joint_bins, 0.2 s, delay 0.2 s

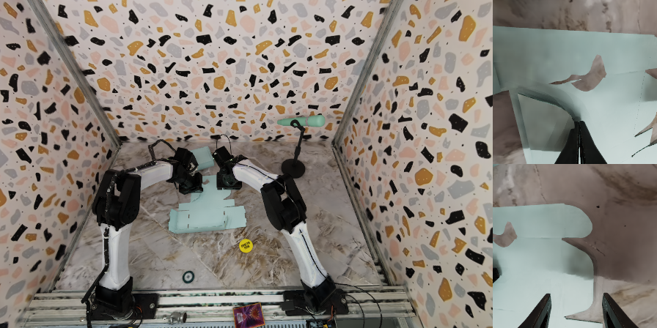R joints 35 134 109 -45 2 31, 441 -7 42, 31 17 -94, 8 -99 -15, 48. L joints -17 126 90 -36 18 -26, 442 113 16, 19 -40 -90, 7 -91 42, 0. Camera -142 -67 858, 66 -3 -75, -2 -100 1

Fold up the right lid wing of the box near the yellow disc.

128 129 125 132 128 128 134 128 128 128 128 128 128 0
